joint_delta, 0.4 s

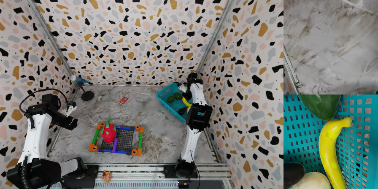R joints -13 130 124 -65 9 -50, 496 -443 135, 27 -22 -94, 54 -77 34, 43. L joints 19 72 76 -80 0 36, 224 382 217, 24 6 -97, -29 -95 -13, 97. Camera -114 -55 889, 64 -1 -76, 0 -100 1

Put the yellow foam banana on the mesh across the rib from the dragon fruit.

R512476392592541479494 L500500500500500500501
